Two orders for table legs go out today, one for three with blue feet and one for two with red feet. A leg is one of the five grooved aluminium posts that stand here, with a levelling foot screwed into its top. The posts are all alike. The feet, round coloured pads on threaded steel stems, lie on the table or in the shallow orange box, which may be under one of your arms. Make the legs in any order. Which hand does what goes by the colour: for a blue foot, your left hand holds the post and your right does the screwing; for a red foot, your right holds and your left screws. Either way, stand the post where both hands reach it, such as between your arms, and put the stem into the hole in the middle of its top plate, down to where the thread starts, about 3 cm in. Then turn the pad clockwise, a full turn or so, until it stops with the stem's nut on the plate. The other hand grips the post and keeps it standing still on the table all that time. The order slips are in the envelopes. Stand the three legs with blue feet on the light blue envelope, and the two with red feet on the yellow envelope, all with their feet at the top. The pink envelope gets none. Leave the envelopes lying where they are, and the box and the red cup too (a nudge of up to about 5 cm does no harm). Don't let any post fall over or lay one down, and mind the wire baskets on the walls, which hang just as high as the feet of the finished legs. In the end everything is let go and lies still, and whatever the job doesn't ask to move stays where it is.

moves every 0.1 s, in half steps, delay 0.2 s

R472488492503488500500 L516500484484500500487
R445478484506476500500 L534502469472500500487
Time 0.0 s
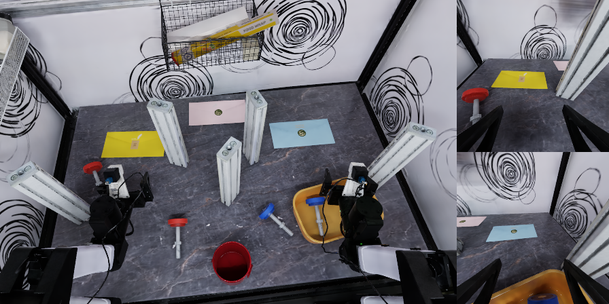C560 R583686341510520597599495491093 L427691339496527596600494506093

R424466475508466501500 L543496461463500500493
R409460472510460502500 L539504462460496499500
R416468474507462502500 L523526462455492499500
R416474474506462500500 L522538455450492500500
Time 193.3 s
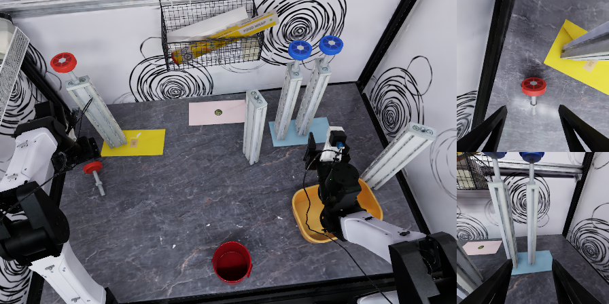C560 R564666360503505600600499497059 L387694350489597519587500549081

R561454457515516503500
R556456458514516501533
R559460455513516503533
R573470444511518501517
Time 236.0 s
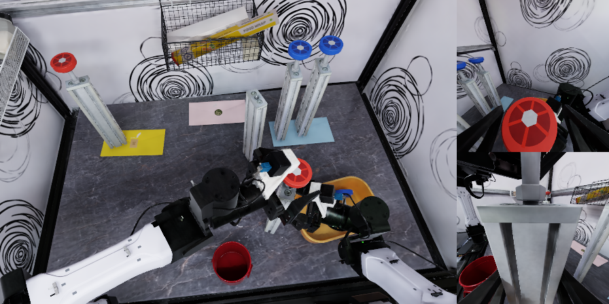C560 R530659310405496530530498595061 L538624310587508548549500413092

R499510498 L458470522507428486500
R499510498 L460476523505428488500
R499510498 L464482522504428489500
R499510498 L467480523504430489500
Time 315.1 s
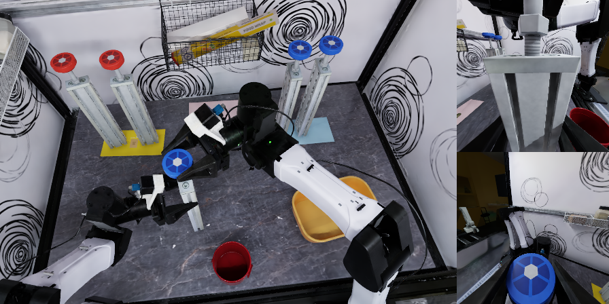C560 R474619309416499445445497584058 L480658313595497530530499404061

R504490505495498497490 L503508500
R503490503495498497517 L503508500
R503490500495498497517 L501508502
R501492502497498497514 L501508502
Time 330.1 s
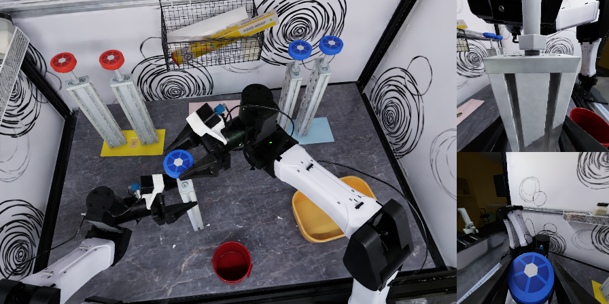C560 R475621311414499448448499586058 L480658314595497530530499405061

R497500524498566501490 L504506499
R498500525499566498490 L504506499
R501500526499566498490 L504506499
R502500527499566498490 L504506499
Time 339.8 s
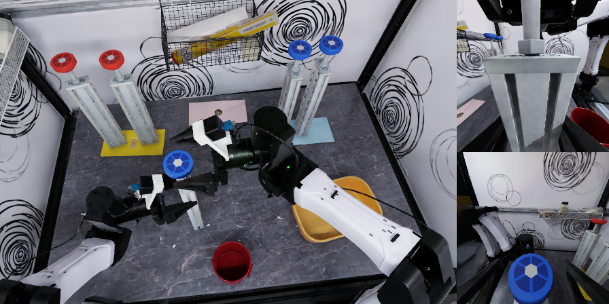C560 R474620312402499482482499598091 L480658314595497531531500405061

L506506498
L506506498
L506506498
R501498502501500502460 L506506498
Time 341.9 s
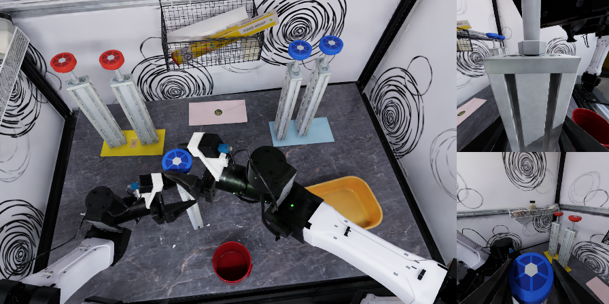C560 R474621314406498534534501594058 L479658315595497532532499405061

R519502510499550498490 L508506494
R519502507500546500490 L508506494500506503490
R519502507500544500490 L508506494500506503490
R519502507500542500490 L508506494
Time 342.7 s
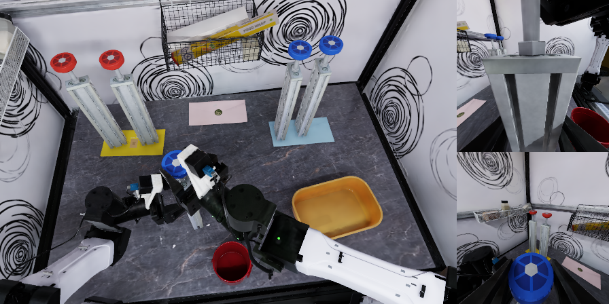C560 R474621314427498569569500573058 L479658314595497531531500405061

L507506499
R498500494 L507506499
L507506499
R502498499 L506494498504502502490
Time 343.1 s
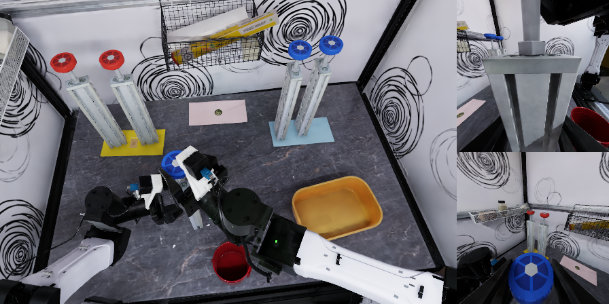C560 R474621314429498571571500571058 L479658314595497531531500405061

R502496499 L506484498509502498490
R502496499500500500535 L506478498512502498490
R502496499500500500535 L507472496513502500490
R519502482500502500526 L507472496513502500530
R536508462500504500500 L507474496513502500530
R537532448500518500500 L507472496514504498522
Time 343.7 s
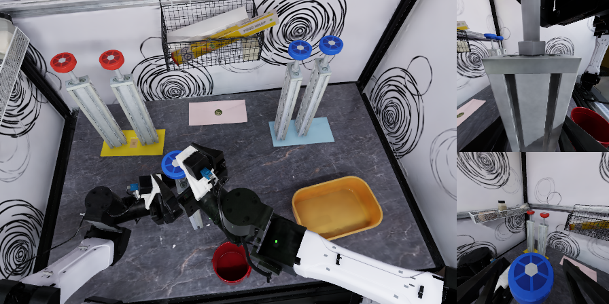C560 R474621314429499571571500571091 L479659314595498531531500405064

R536542444501532504500 L507464496516504497500
R526524465502530506500 L507462496517504496500
R526536481502540506500 L481462487517500496500
R522546486504548507500 L454462479517496496500
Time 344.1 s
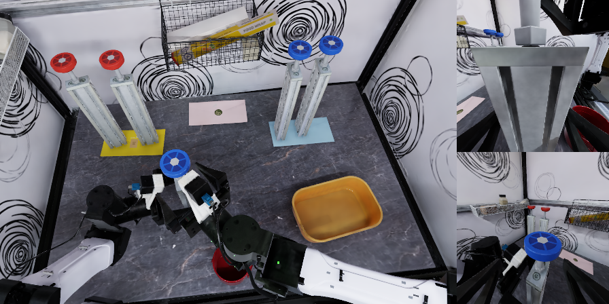C560 R476627306431501573573499569091 L479660314595499531531498405089

R520546493503540503500 L458468481516496497500
R514554486501538502500 L447472474512492498500
R522540489503540503500 L440478472509490498500
R522540486504542505500 L428482467507488499500
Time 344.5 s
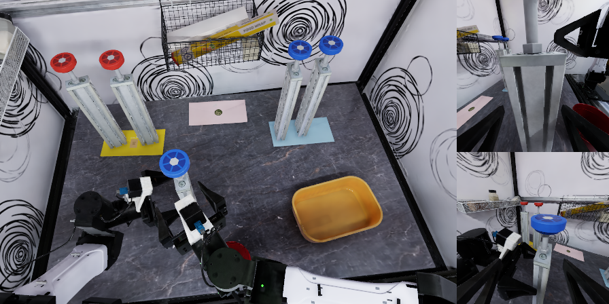C560 R475636300445500583583499555091 L473658313593497535536503407089

R517560480501540502477 L424488481503480500500
R518568485502540499477 L427492488500476500500
R522556492502534499487 L445496494499478498500
R522548498502524499500 L452502499496478498500
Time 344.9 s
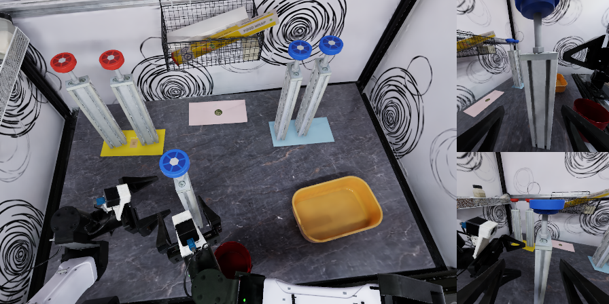C560 R475643298460498592592500540076 L460658311588496547547504412089

R523538502501516502500 L457504502495480497500
R517536501501512502500 L456500503496480498500
R511538501502508499500 L464498504497482500500
R508534501502506496500 L471496503499486498500
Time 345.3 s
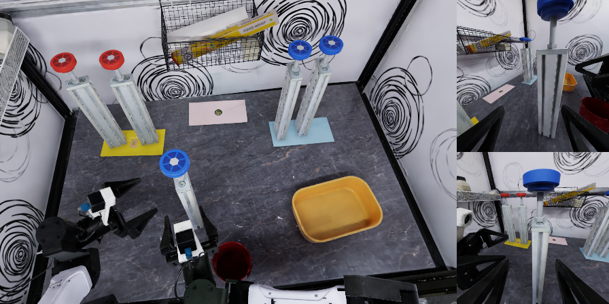C560 R476651297470497595595501530069 L451659311581497559559502419089

R508526501500504494500 L476498502500488500500
R508522501 L477500504500488500500
R507522499 L480498504500488500500
R507526499500502494500 L480494504503488500500
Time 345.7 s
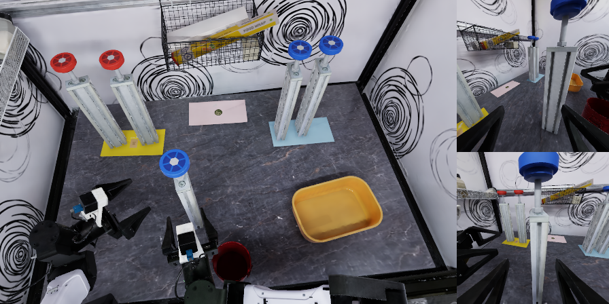C560 R476654298472497596596502528069 L447660312576498565565499424089

R507530502501502492500 L480494504503488500500
R508526501501502492500 L483494504503490500500
R508520501500502494500 L488490502504494502500
R508516501500502494500 L493490501504496502500
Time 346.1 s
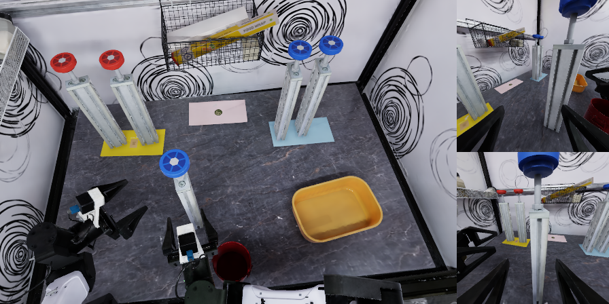C560 R476656298473497596596503527069 L444661312573499568568498427089

R508514501502502493500 L496488501
R508516501501502492500 L496488501505498503500
R508516501501502492500 L496486501505498503500
R506512500501502492500 L496488501505498503500
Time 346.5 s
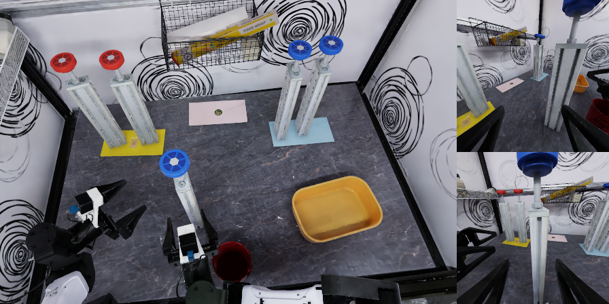C560 R476657298473496596596503527069 L443662312572499569569497428089

R503508500500500494500 L498488501
R503504500 L497490503
L497492503
L498492504
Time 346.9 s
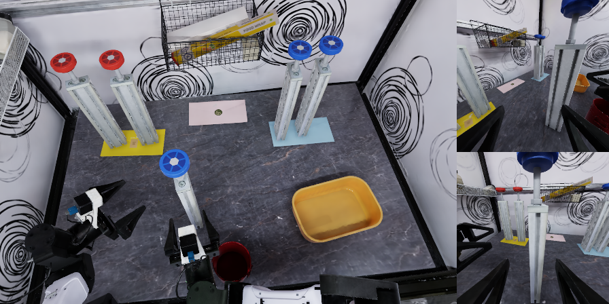C560 R477658298473497596596500527069 L443661312572499570570498428089

L500494503
hold
hold
hold
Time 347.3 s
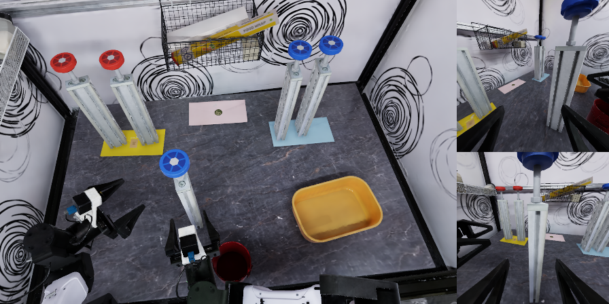C560 R477659298473497596596500527069 L443660312571498570570500429089

hold
R498496520
R496494542
R491492557
R484488565
R475486555
R469492544500494503500
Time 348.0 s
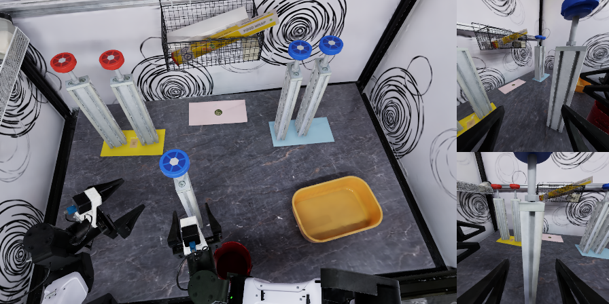C560 R478659302475498597597498525069 L443660313571498570570500429089

R472498532500494503500
R475500526
R480496517
R484494509
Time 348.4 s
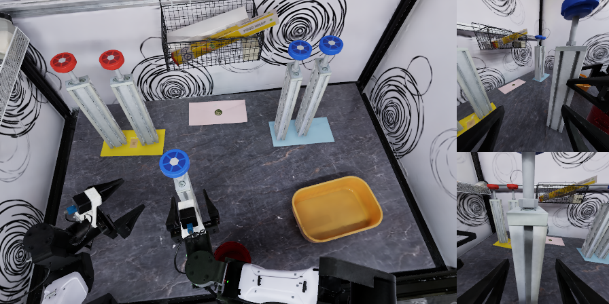C560 R476658311475498597597498525069 L443660313571498570570500429089

R485492504
R487494503
R488494505
R488494505
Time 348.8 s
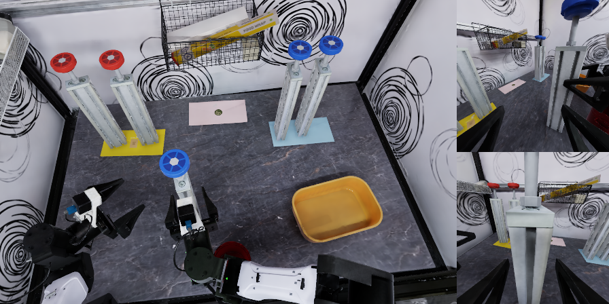C560 R476658312474498596596497526069 L443660313571498570570500429089

R490494503498498504460
R495498504500500503460
R498500501498500501461
R500500500500500500480
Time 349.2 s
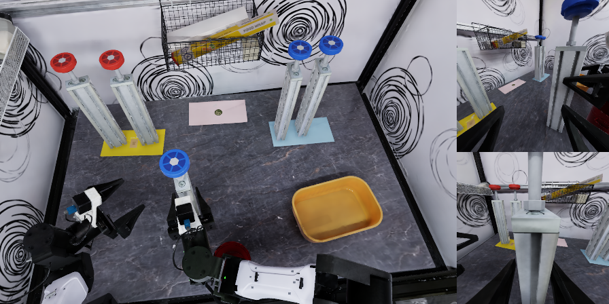C560 R474658312473497596596499527040 L443660313571498570570500429089

R500500500500500500481
R500500500500500500481
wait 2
R500482500
R500464500
R500448500
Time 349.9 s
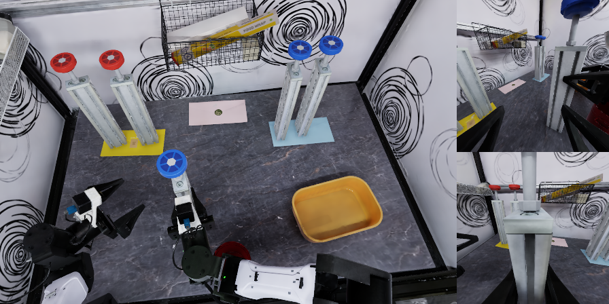C560 R474658312473498596596499527030 L443660313571498570570500429089

R504432499
R509434498
R512434498502500509490
R514436498505502512490
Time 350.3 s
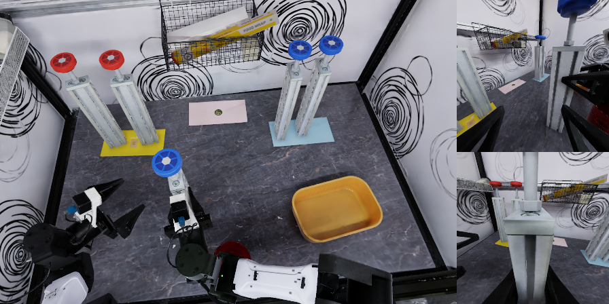C560 R472657313472501596596495528030 L443660313571498570570500429089

R514436498504502515490
R514436498506502516490
R514436498506502516490
R514436498506502516490
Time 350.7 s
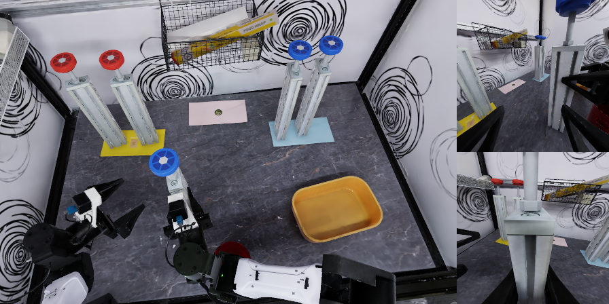C560 R472657313471502596596493529030 L443660313571498570570500429089

R513438500507502518490
R510438499507502520490
R507444499505502522490
R506454500505502522490
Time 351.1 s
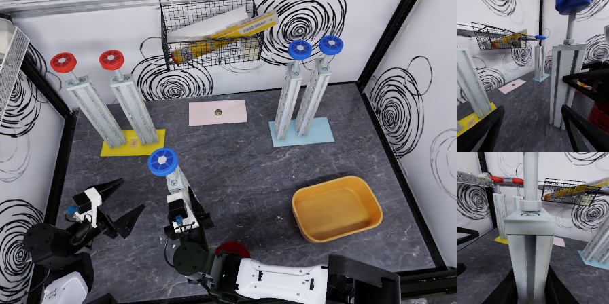C560 R473657312471503596595490529030 L443660313571498570570500429089

R501466502504502517490
R498478501504502515490
R497484500503500510490
R497488500501500507490
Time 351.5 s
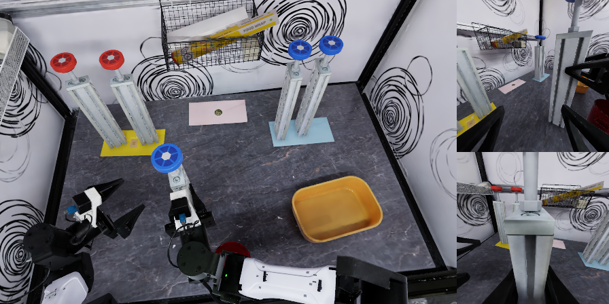C560 R474652312472500596596495528030 L443660313571498570570500429089

R494496500
R494500500
R494502500
R494506500
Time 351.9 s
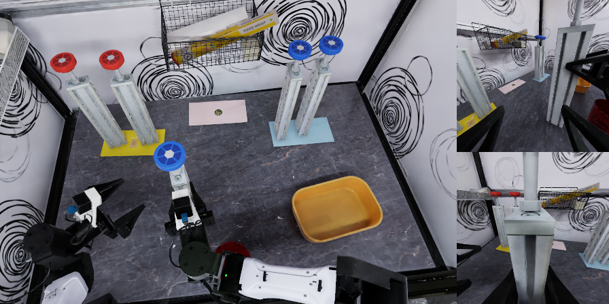C560 R474649312473498596596499527030 L443660313571498570570500429089

R496506498
R497508500
R519500510
R541492523499502498490
R566488536499504498490
R586488540500506500490
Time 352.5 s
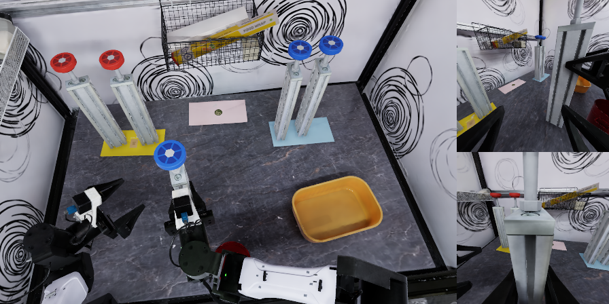C560 R474649313473497596596500527030 L443660313571498570570500429089

R586496537
R582504536500502497490
R574512532
R570514530499496496490
